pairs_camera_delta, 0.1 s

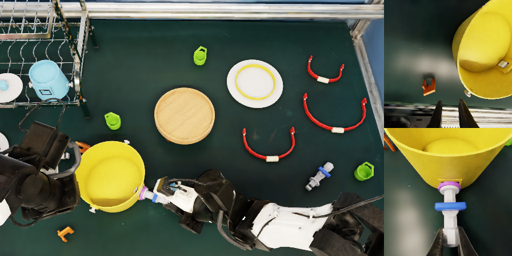R -50 172 839, -76 3 65, 33 -84 42, 19. L -255 151 741, 7 34 94, 96 -28 3, 21. Camera 866, 5 -43 -90

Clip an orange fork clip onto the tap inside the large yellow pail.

R: position x=+2 y=-2 z=+1 rotation rx=+0.1 ry=+0.1 rz=+0.3 grip=-13 | L: position x=-6 y=+11 z=-4 rotation rx=+1.3 ry=+5.9 rz=+14.9 grip=-1
